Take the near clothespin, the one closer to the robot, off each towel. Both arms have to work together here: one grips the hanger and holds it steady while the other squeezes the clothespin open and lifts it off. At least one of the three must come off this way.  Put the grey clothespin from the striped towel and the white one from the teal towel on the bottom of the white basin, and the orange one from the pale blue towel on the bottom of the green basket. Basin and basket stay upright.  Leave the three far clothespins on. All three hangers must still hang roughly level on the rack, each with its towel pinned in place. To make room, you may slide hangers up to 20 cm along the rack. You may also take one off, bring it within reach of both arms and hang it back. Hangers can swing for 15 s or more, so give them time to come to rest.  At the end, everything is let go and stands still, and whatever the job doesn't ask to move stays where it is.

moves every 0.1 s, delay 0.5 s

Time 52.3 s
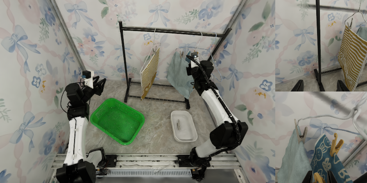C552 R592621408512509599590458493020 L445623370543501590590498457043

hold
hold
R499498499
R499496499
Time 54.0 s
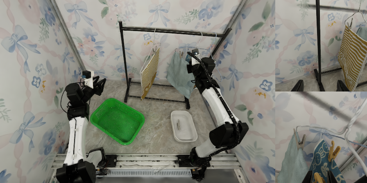C552 R590614408511508599591458493020 L445623370543501590590498457043

R494496491
R495494489
R494493487
R494492485
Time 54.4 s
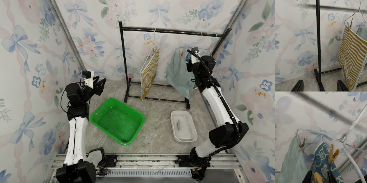C552 R588612407512509599590458493020 L445623370543501590590498457043

R495492485
R497492486
R498494488
R498496490
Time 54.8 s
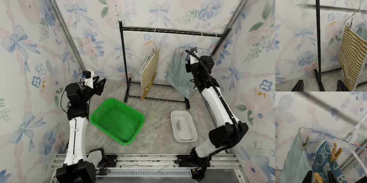C552 R587613407512510599590458494020 L445623370543501590590498457043

R498496491
R498495491
R498495491
R499495494
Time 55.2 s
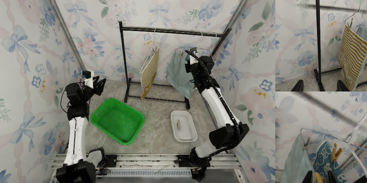C552 R586612406512510599590458493020 L445623370543501590590498457043

R500497497
hold
R500502502
R500501502
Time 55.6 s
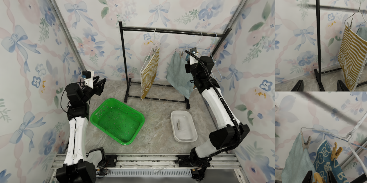C552 R585612404512510599590457494020 L445623370543501590590498457043

hold
hold
hold
hold
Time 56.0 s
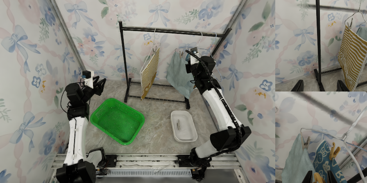C552 R586611403513510599590457493020 L445623370543501590590498457043

hold
R493507490497497501490
R486515479494494500490
R479522468491492500490
R482516471493493500490
R482513469494492500490
R482517469493492500490
R478527465490490500490
R482522473492492500490
R482521473492492500490
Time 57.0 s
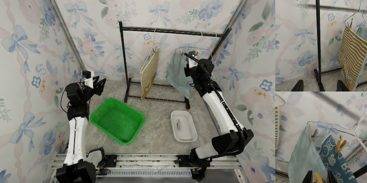C552 R581616396508517598590457500020 L445623370543501590590498457043

R480523472491492500490
R476528466489490500490
R482523473492492500490
R481522474492493500490
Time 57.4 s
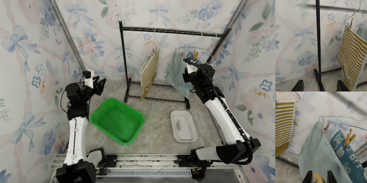C552 R576620387500523597590457510020 L445623370543501590590498457043

R478524474491493500490
R471529471489491499490
R480524477491494499490
R482524478491495499490
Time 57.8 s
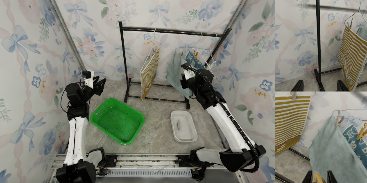C552 R570625378493530595589458520020 L445623370543501590590498457043

R480524478491495499490
R472528475490494499490
R480523481492496499490
R480522483492496499490
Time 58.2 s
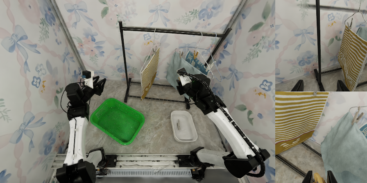C552 R561630371483537591586460532020 L445623370543501590590498457043

R479523485492497499490
R470526482491495499490
R477524487492496498490
R476527491492497497490
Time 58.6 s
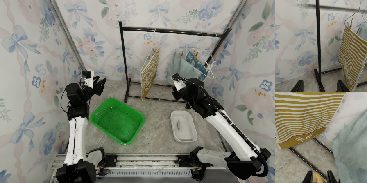C552 R551636364476544587583463542020 L445623370543501590590498457043

R474528492491497497490
R466529490491495497490
R475523492493497498490
R475518493494497499490
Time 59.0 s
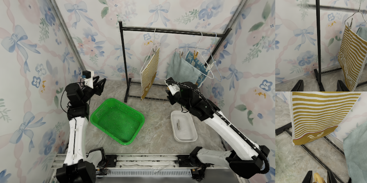C552 R542639359470548582580466549020 L445623370543501590590498457043

R473515492494497500490
R465518490493495499490
R473514493494496499490
R473514493494497499490
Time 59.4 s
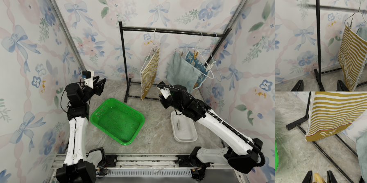C552 R532647355467556576576469557020 L445623370543501590590498457043

R471513492494496500490
R462515489493494500490
R472514491494495500490
R471515491493495500490
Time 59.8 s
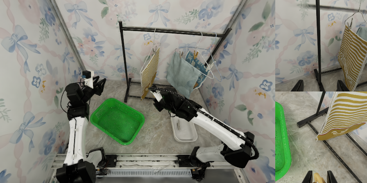C552 R523653353463561570572472563020 L445623370543501590590498457043

R469515490493495500490
R461516488492493501490
R470515489493494500490
R470517489493494500490
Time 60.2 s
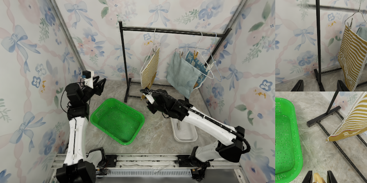C552 R513657350460565565569475568020 L445623370543501590590498457043

R468516489493494500490
R460517487492493500490
R469515489493494500490
R470518489493494499490
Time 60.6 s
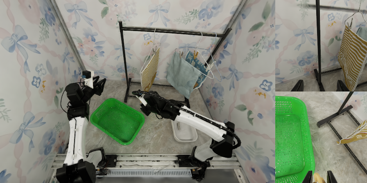C552 R503662347457569558565479573020 L445623370543501590590498457043

R470519488492493499490
R462519487491492499490
R470518488493493499490
R472524488492493498490
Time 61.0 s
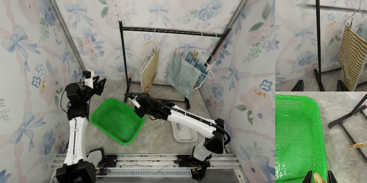C552 R492666344454572551561484578020 L445623370543501590590498457043

R473528489492493498490
R469529490492493499490
R474526491493494499490
R480525492494494500490
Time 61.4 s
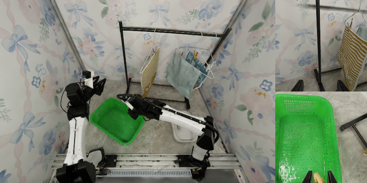C552 R482671342451575545557489582020 L445623370543501590590498457043

R483520495495495501490
R484517497496495502490
R484518498496495502490
R486517499497496501490
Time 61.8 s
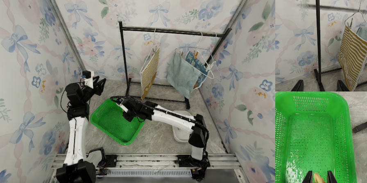C552 R475679340451579537552493585020 L445623370543501590590498457043

R488514499498496501490
R489513500498497501490
R490511500498497501490
R490512500498497501490
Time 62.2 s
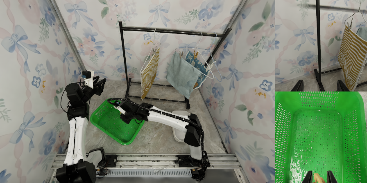C552 R472684339450580532549497587020 L445623370543501590590498457043

R490512500498496501490
R491509501499497501490
R493506501500497501490
R494504502
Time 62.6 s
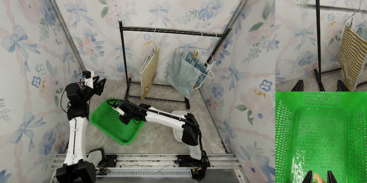C552 R470688338449581529548499588020 L446623370543501590590498457043

R495503502
R495503501
R496504501
R496504501
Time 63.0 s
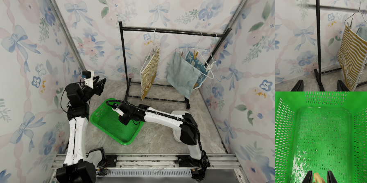C552 R469690338449582527547500588020 L446623370543501590590498457043

R497502501
R499501501
hold
hold
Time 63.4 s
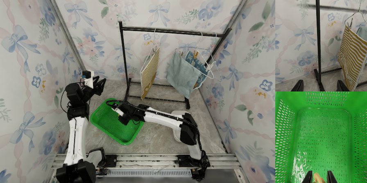C552 R468690338448581527547500588020 L446623370543501590590498457043

hold
hold
R501514500
R501529500
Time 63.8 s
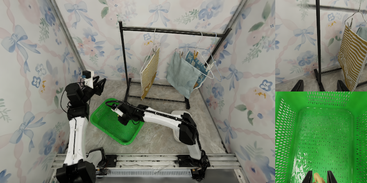C552 R467691338448581526545500589020 L446623370543501590590498457043

R502530500
R503536499
R500535500
R500530500
R501533499
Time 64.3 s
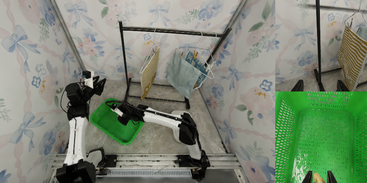C552 R467693338446580527545500589020 L446623370543501590590498457043

R501531500
R501528499
R502527499
R503524499
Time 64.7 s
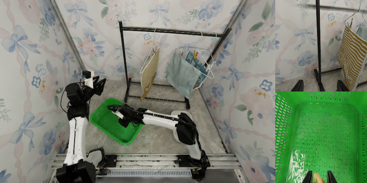C552 R467702338447581526545500589020 L446623370543501590590498457043

R503522499
R504521499
R504519498
R505519498
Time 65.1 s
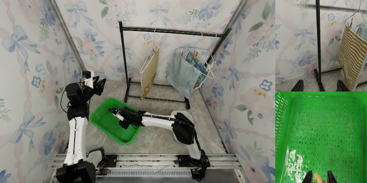C552 R467709338447580527545500589020 L446623370543501590590498457043

R505519497
R505520497
R506520497498500498490
R506517497498500497490
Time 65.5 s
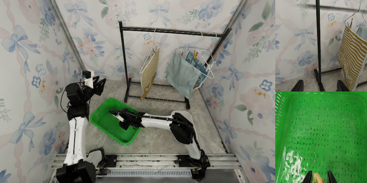C552 R467712338446580527545500589020 L446623370543501590590498457043

R506514497498500497490
R506512497
R506511497
R506511497499501498526
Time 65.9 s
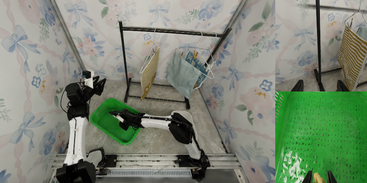C552 R466714338445579527545500589020 L446623370543501590590498457043

R506511498499501498526
R505509498499501498521
R502503500
hold
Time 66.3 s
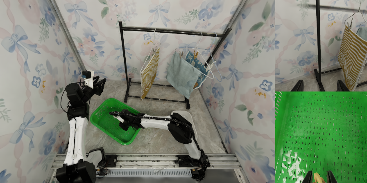C552 R466715338446580527545501589020 L446623370543501590590498457043

hold
hold
hold
hold
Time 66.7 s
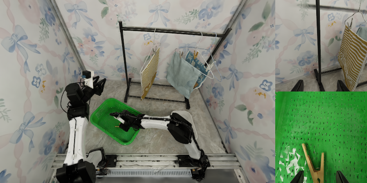C552 R468718337447581526545501589044 L446623370543501590590498457043

hold
R500476500
R500452500
R501429500
R502409501
R506425499501500503500
R521430497502502503500
R536438495502503502500
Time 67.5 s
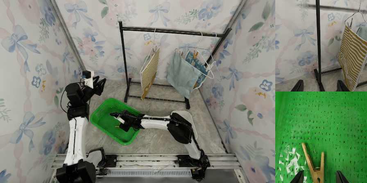C552 R468717337449582525545501589044 L446623370543501590590498457043

R546448496503505502500
R551454499505506504500
R550462500506506505500
R535472501505505505500
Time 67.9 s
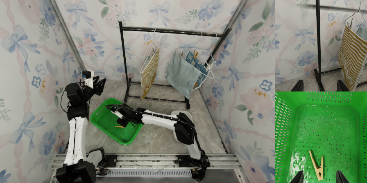C552 R466695338445579527545501589044 L446623370543501590590498457043

R531472503506505507500
R532469503507505508500
R540467502507506509500
R531465504507505509500
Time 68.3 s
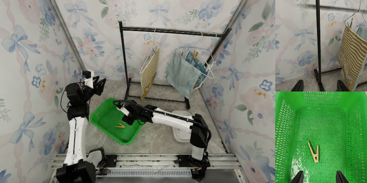C552 R481684337445578531549500587044 L446623370543501590590498457043

R530464504508505510500
R531467504508505509500
R540471502507505508500
R532472503507504507500
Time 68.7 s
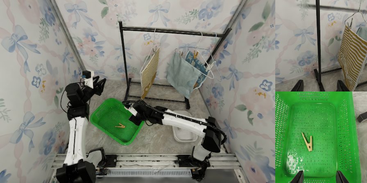C552 R492681336445576535553498585044 L446623370543501590590498457043

R531469502508504508500
R533470501508503508500
R540472500508504508500
R532474501507503507500
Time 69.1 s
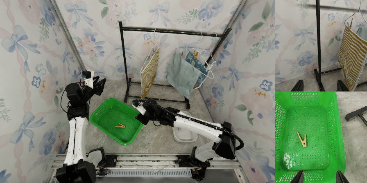C552 R502674337443571542557498582044 L446623370543501590590498457043

R531473499508502507500
R532475498507502506500
R539476497507502506500
R531477496507501505500
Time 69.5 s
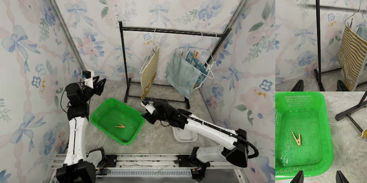C552 R514668338442565549563498578044 L446623370543501590590498457043

R531479494506501505500
R533483493505500504500
R540483494505502504500
R532484493505500503500
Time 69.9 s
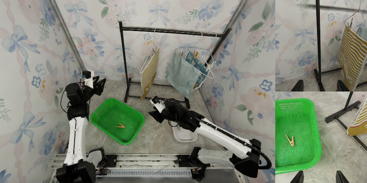C552 R524662339441558556568498574044 L446623370543501590590498457043

R530483491505499503500
R531485491504499503500
R538485492504500504500
R528488490504499503500
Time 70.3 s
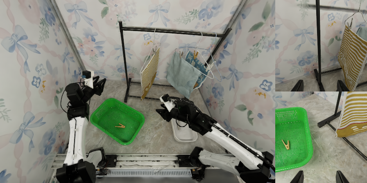C552 R536656340441551563572498569044 L446623370543501590590498457043

R525487488505497503500
R526487488504497503500
R534485490505499504500
R524486488505497503500
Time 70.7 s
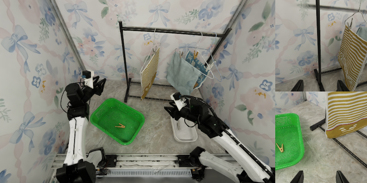C552 R548650340443545569576499565044 L446623370543501590590498457043

R519483485506494504500
R520480485506494504500
R529476487507496505500
R518477486507494504500
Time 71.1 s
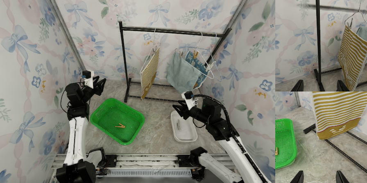C552 R560646341446539574581500559044 L446623370543501590590498457043

R513475484508492504500
R514476484508492504500
R524473486508495505500
R514477487507494504500
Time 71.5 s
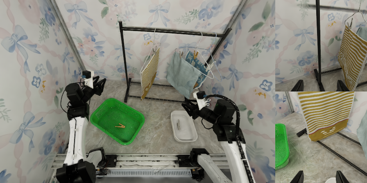C552 R573643341450534579585502553044 L446623370543501590590498457043

R510478489508492504500
R511477490508493504500
R522473492509496505500
R514477492508496504500
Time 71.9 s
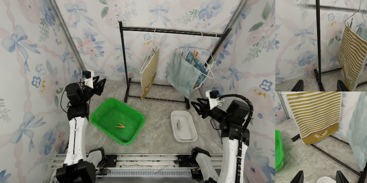C552 R585637340452527583587503549044 L446623370543501590590498457043

R511478499509496505500
R511478505509498506500
R516473510511500505500
R516477510509500504500
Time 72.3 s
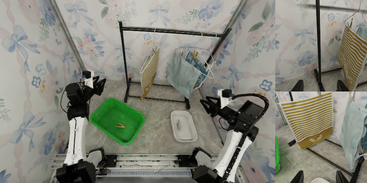C552 R595632340453521586588505547044 L446623370543501590590498457043

R513479513508500504500
R510480513507500503500
R507483513506501503500
R506483512505501502500
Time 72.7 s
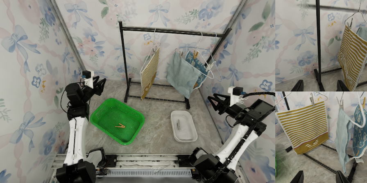C552 R603629343453514587588508546044 L446623370543501590590498457043

R503485511505501501500
R503487509504501501500
R502490507503501501500
R502491506503501500500
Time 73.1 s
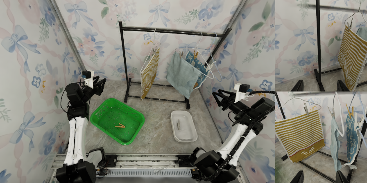C552 R609625348455507589589511544044 L446623370543501590590498457043

R501492506
R501493506503501500500
R499494505
R497494502
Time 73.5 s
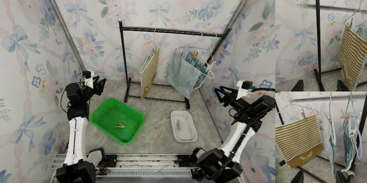C552 R611623352455503589589511544044 L446623370543501590590498457043

R496495500
R496496499
R496497499
R496498499
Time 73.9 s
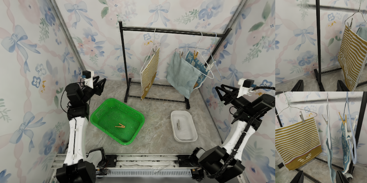C552 R613622354456501590589512543044 L446623370543501590590498457043

R496498499
R497498499
R497497498
R498498498
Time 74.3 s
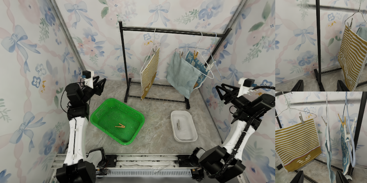C552 R613621354456501590589511543044 L446623370543501590590498457043

R499499499
hold
hold
hold
